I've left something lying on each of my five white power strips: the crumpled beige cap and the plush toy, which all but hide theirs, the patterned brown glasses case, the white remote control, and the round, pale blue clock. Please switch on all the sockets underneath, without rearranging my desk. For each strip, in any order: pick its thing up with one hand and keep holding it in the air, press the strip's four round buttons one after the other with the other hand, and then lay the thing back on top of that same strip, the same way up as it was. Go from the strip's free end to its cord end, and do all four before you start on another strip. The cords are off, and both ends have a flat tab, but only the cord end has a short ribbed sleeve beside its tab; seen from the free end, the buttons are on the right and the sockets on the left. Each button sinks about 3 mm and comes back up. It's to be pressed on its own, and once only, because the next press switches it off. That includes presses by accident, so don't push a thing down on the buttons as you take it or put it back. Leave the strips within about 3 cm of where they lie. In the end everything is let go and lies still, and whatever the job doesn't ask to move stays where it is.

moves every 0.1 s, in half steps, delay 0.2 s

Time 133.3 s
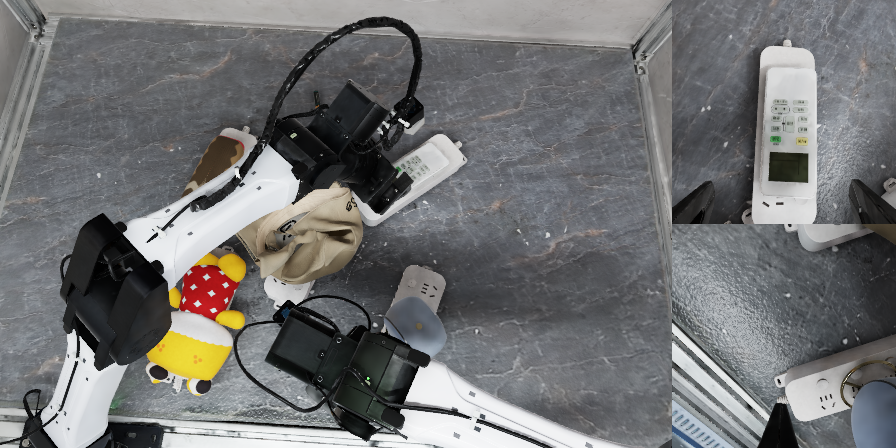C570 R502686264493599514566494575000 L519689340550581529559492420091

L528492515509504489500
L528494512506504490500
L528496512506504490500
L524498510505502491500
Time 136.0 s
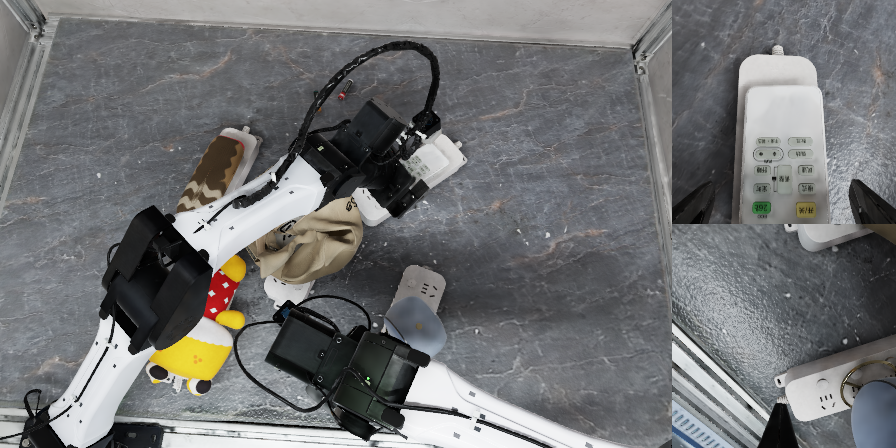C570 R502686264493599514566494575000 L528701344555578530556492417091

L508500502
L506500501
L506500501
L506500501
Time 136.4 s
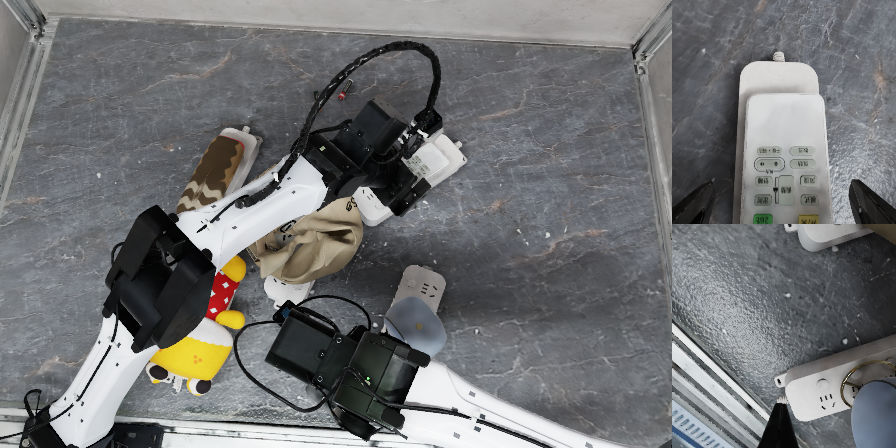C570 R502686264493599514566494575000 L529701345555578530556492417091

L504500500
hold
hold
hold
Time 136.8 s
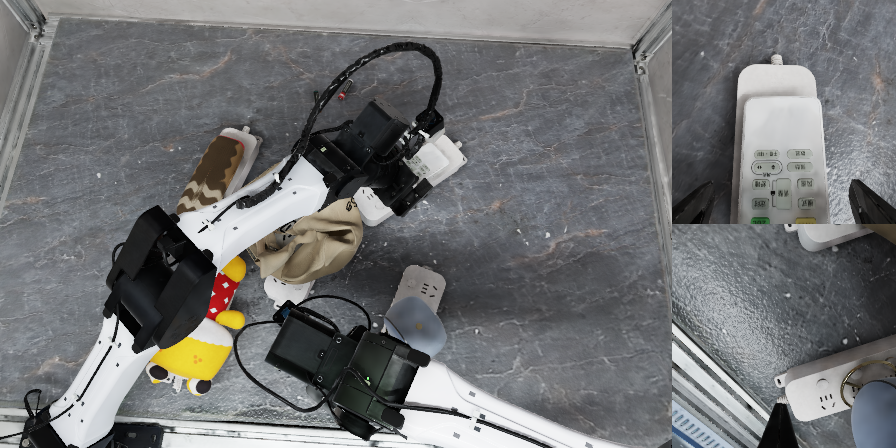C570 R502686264493599514566494575000 L530701345556577530555492417091

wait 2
L497504501
L497504501
L497504501
L497504501500498500495
L497504501500498500495
L498504499499500502490
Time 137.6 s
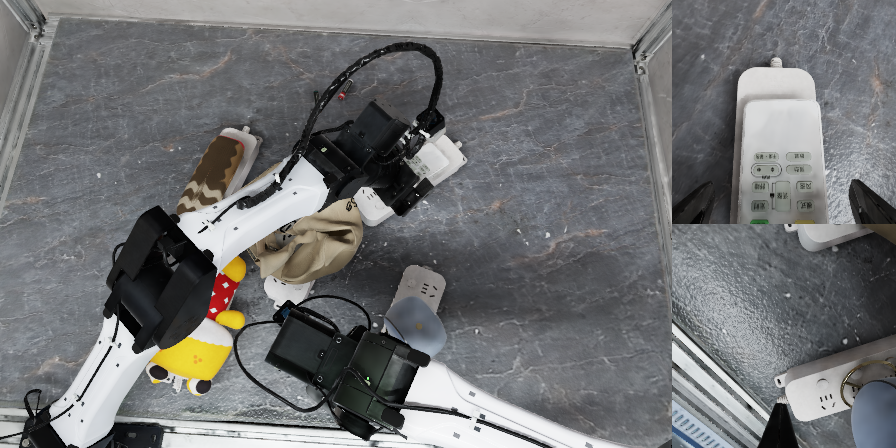C570 R502686264493599514566494575000 L530701345556577531556493417090

L497506498499500502490
L497506498499500502490
L497506498499500502490
L497506498499500502490
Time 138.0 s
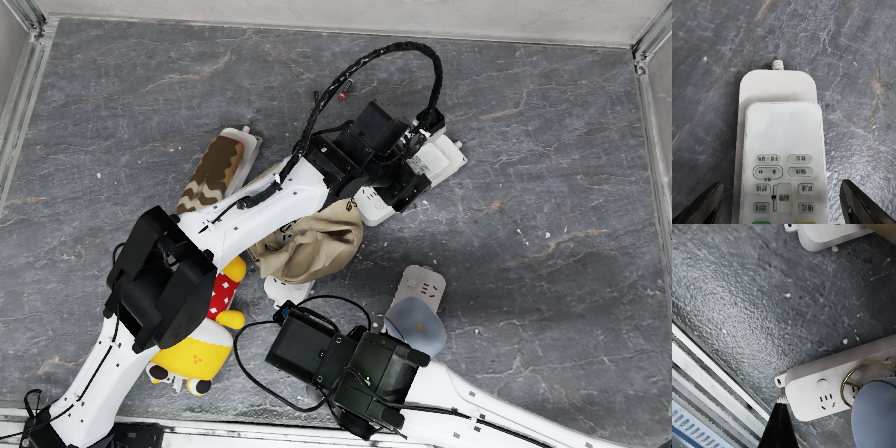C570 R502686264493599514566494575000 L530700345556576532556493417077

L498504496499500502490
L498504496499500502490
L498504496499500502490
L499504497499500502490
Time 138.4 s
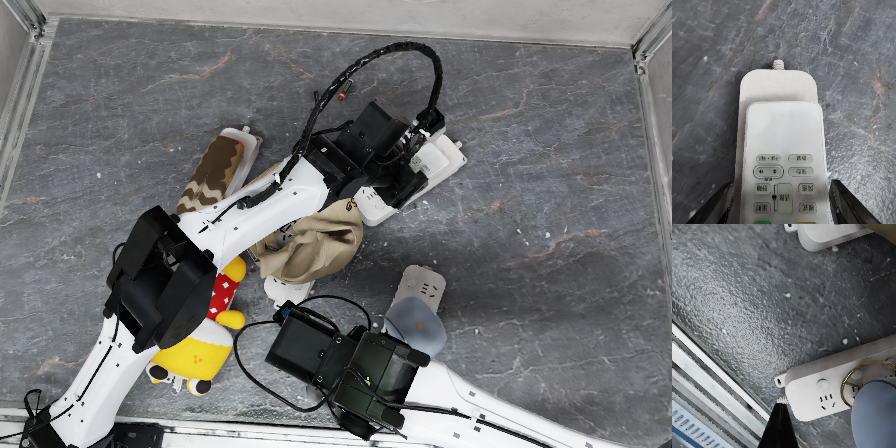C570 R502686264493599514566494575000 L530701345556576532556493418062

L499502497499500502490
L499500497500500500490
L499500497500500500495
L499482497500500500495
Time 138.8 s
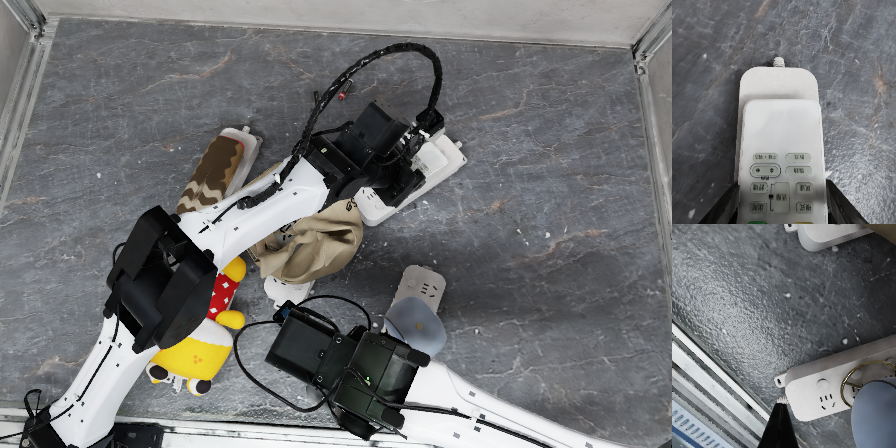C570 R502686264493599514566494575000 L530701345556577532556493418054

L499462497499500502495
L486426508499500502505
L472392516
R505496519500508500500 L442384542502498497500
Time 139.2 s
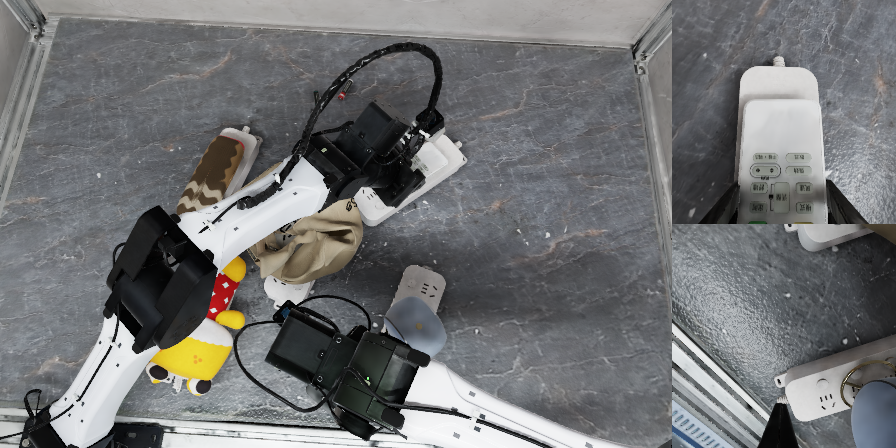C570 R502686264493599514566494575000 L529701345555578531556493418054

R508490537500514500500 L412392561505498496500
R517478576497526501500 L379412581505494496500
R527470603496532500500 L370412592507494492500
R534468626494534499500 L377420585511496490500
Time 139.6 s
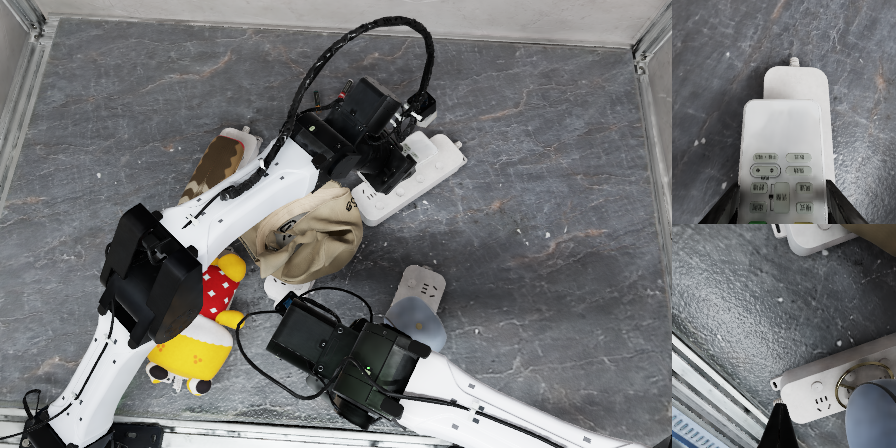C570 R502685268493599515569494572000 L522695349552580529558492419054

R538472630490532497500 L387434572511498490500
R536480629489524496500 L404448559508500491500
R538484628486520496500 L419452556511500490500
R537492618485514498500 L439452547512500488500
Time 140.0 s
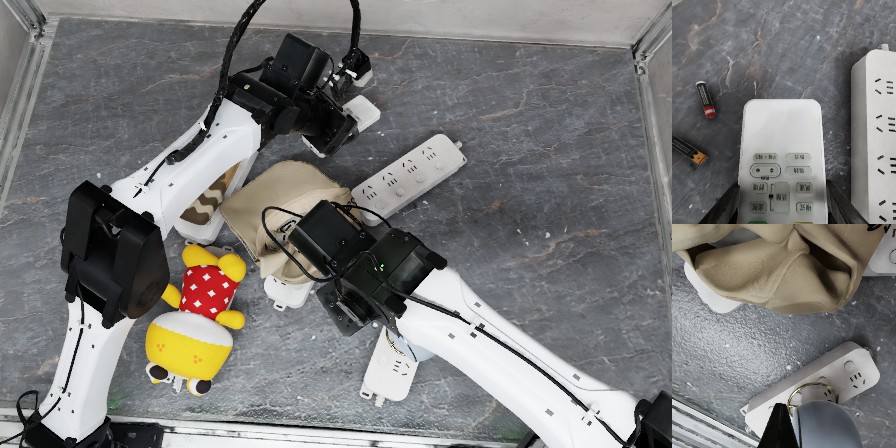C570 R507680292496599516584494554000 L500694364548581533565492425054

R535498612484510500500 L455458536511500490500
R534512602484506500500 L479454523511504490500
R530524597483502501500 L498448515512506488500
R523550574483498501500 L505446510512508488500
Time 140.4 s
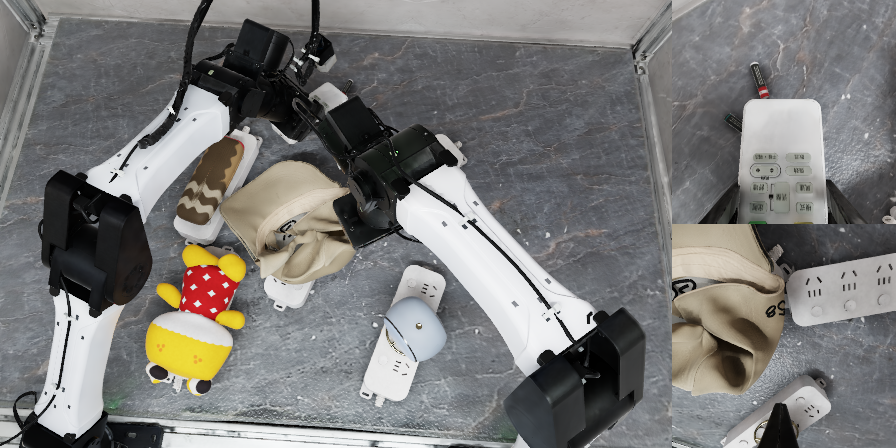C570 R513678317499599514590495542000 L488695371546581535568492427054

R516570554485496502500 L505446510512506488500
R508570519487494502500 L505448510512506491500
R497558505492494505500 L503448511512504491500
R491534499497496505500 L501450510510504492500
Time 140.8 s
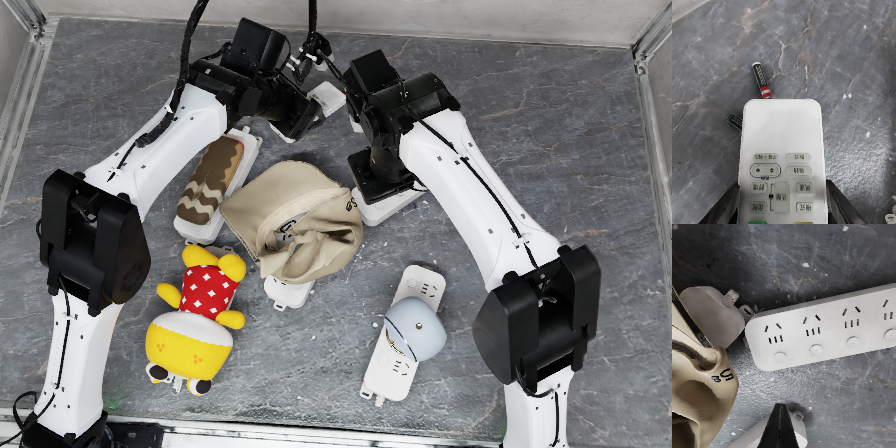C570 R517686331501600508592496540000 L488695371548581535568492427054

R492518498497496505500 L499452509510502492500
R495508497 L500458507509500493500
R496508495495496504500 L501470505507500497500
R495508492495498504500 L502488501
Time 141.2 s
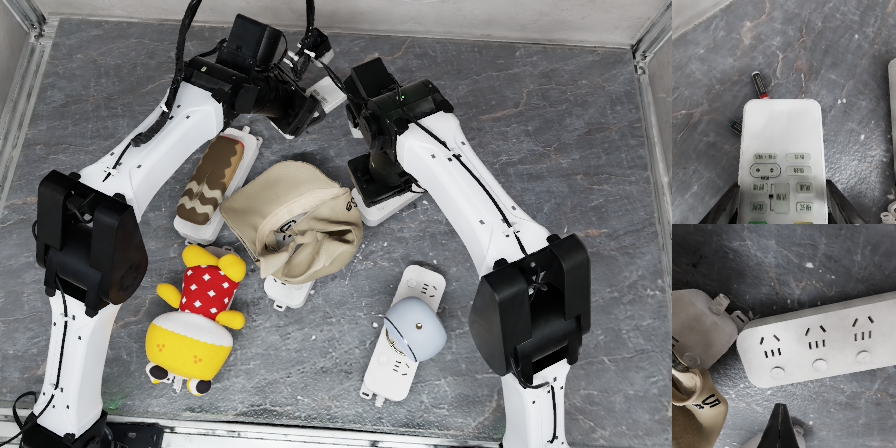C570 R517691332500600508591497541000 L489691372550578536566492425054

R497508493 L501506498
R498508492 L501512498
R500508493 L501512498
R501508494 L501512498
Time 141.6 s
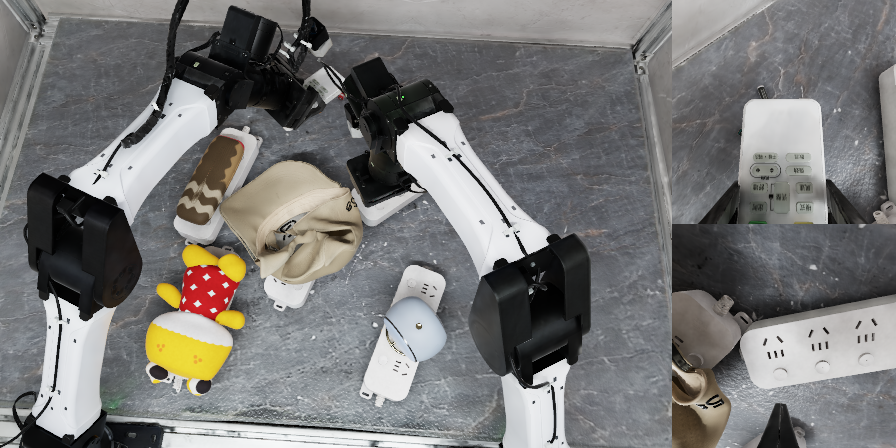C570 R517691332499600507591498541000 L489687373552576538566493425054

R501502498 L501512498
L501512498
L501512498
L500510500
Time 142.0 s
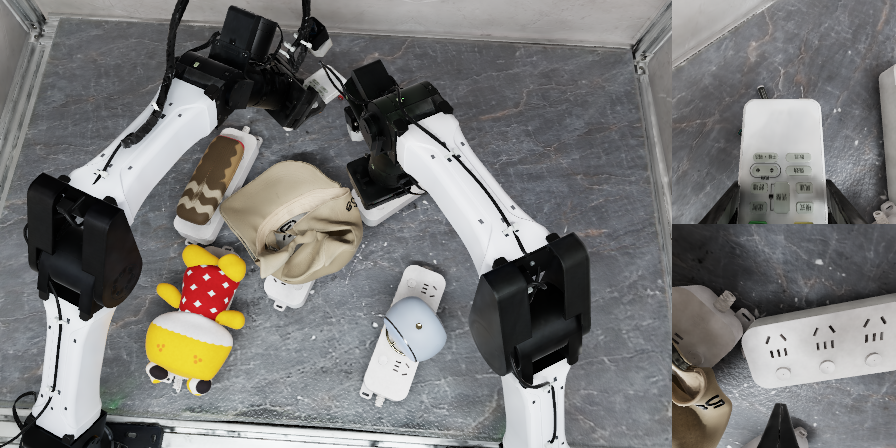C570 R517692331498600506591499542000 L489687373552576538566493425054

L500510500
L499512502
L498514499
L498514499
L498514499
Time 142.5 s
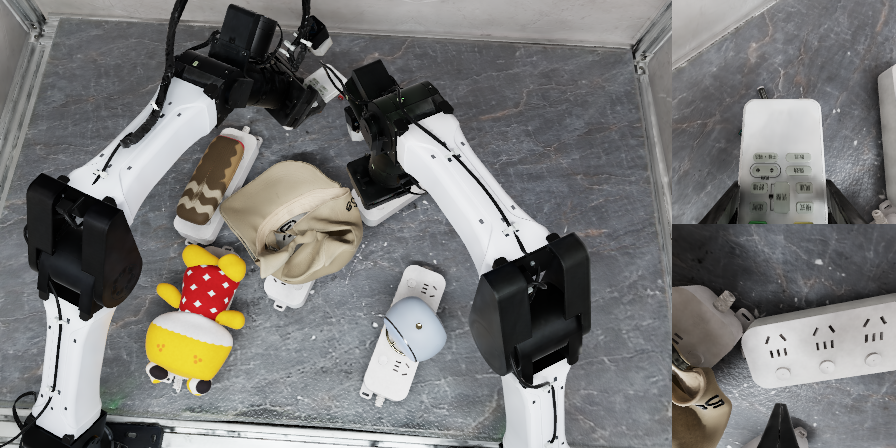C570 R517692331498600506591499542000 L489687373552576538566493425054

L497512501
L497510501
L500504500
hold
